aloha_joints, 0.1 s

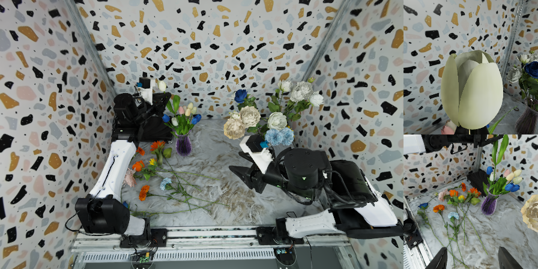R joints 81 68 108 -68 27 10, 117 -54 463, 59 69 -42, 78 -62 7, 51. L joints -3 83 85 3 39 -10, 429 184 466, 75 -66 7, -66 -74 12, 3. Camera -130 61 881, 64 -2 -76, -2 -100 1
[-0.053, 1.453, 1.476, 0.050, 0.685, -0.173, 0.03, 1.409, 1.188, 1.882, -1.180, 0.475, 0.169, 0.55]

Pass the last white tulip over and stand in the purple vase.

[-0.044, 1.503, 1.418, 0.116, 0.732, -0.103, 0.00, 1.409, 1.188, 1.882, -1.180, 0.475, 0.169, 0.55]
